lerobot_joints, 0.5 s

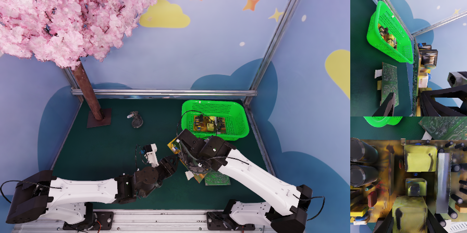R joints 54 70 77 -74 14 98, 183 -118 229, 39 15 -91, -65 -66 -39, 37. L joints -75 80 41 24 -34 -76, 196 -64 218, 75 -63 -20, -12 -43 90, 36. Camera -125 -54 879, 63 -1 -77, 0 -100 1
{"right_j1.pos": 54.1, "right_j2.pos": 69.7, "right_j3.pos": 76.7, "right_j4.pos": -73.8, "right_j5.pos": 13.5, "right_j6.pos": 97.8, "right_grip.pos": 40, "left_j1.pos": -74.7, "left_j2.pos": 79.8, "left_j3.pos": 40.8, "left_j4.pos": 24.4, "left_j5.pos": -34.4, "left_j6.pos": -75.6, "left_grip.pos": 39}

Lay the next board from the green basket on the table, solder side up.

{"right_j1.pos": 54.1, "right_j2.pos": 69.6, "right_j3.pos": 76.5, "right_j4.pos": -73.8, "right_j5.pos": 13.5, "right_j6.pos": 97.8, "right_grip.pos": 0, "left_j1.pos": -73.1, "left_j2.pos": 83.0, "left_j3.pos": 43.7, "left_j4.pos": 27.0, "left_j5.pos": -32.3, "left_j6.pos": -74.1, "left_grip.pos": 0}
